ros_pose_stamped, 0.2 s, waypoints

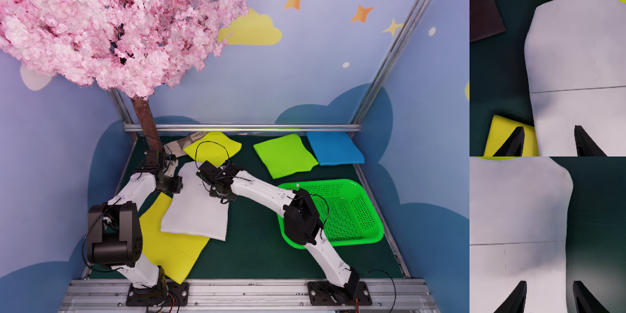R 348 88 83, 41 2 -91, -15 -98 -9, 51. L 377 297 84, 42 -16 -89, -16 -98 10, 53. Camera -120 54 879, 64 -1 -77, 0 -100 1
right_pose: {position: {x: 0.3483, y: 0.0885, z: 0.0831}, orientation: {x: -0.974, y: 0.083, z: -0.208, w: 0.027}}
right_gripper: {position: 0.0511}
left_pose: {position: {x: 0.3772, y: 0.2971, z: 0.0840}, orientation: {x: 0.971, y: -0.065, z: 0.222, w: 0.068}}
left_gripper: {position: 0.0532}

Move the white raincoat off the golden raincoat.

right_pose: {position: {x: 0.3474, y: 0.0861, z: 0.0758}, orientation: {x: -0.975, y: 0.082, z: -0.205, w: 0.025}}
right_gripper: {position: 0.0523}
left_pose: {position: {x: 0.3771, y: 0.2983, z: 0.0762}, orientation: {x: 0.971, y: -0.065, z: 0.222, w: 0.067}}
left_gripper: {position: 0.0520}
